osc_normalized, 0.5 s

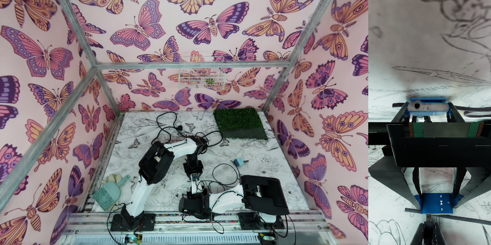R 166 7 17, 81 14 -58, 17 -98 1, 9. L 209 4 16, -40 -9 -91, 18 -98 2, 40. Camera -121 60 871, 66 0 -75, -1 -100 0

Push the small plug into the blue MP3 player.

[0.093, -0.011, 0.048, 0.018, -0.076, -0.050, 1.00, -0.099, 0.008, 0.039, 0.014, 0.120, 0.012, 1.00]
